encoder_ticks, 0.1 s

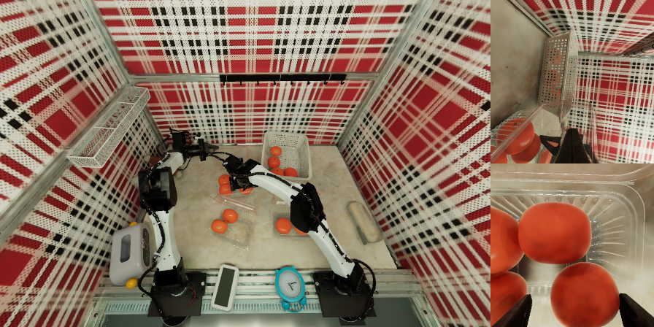R joints 46 142 130 -61 16 35, 409 62 69, 38 0 -93, 15 -99 6, 84. L joints 6 135 106 -6 72 -58, 564 203 176, 34 -92 -19, 9 -16 98, 0. Camera -51 54 796, 64 0 -77, -1 -100 0
2572,3667,3526,1351,2230,2446,84,2112,3582,3249,1981,2862,1392,0

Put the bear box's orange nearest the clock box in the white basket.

2578,3685,3559,1334,2232,2452,79,2112,3582,3249,1981,2862,1392,0
